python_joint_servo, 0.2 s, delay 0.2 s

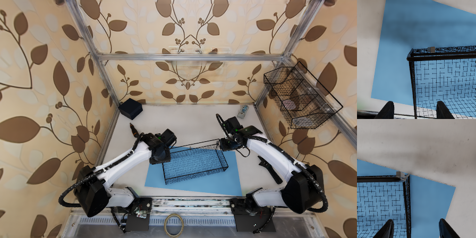R joints 23 79 63 -55 5 11, 276 -201 140, 32 4 -95, 19 -98 2, 48. L joints -42 76 61 -67 -7 -51, 196 155 139, 20 -1 -98, 17 -98 4, 45. Camera -134 60 880, 63 1 -77, 1 -100 0
right.servo_j([0.400, 1.385, 1.096, -0.969, 0.091, 0.192])
right.gripper.move(0.048)
left.servo_j([-0.740, 1.319, 1.073, -1.162, -0.124, -0.895])
left.gripper.move(0.045)

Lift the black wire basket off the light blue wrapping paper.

right.servo_j([0.421, 1.463, 1.203, -1.149, 0.044, 0.212])
right.gripper.move(0.047)
left.servo_j([-0.786, 1.351, 1.120, -1.283, -0.080, -0.990])
left.gripper.move(0.044)
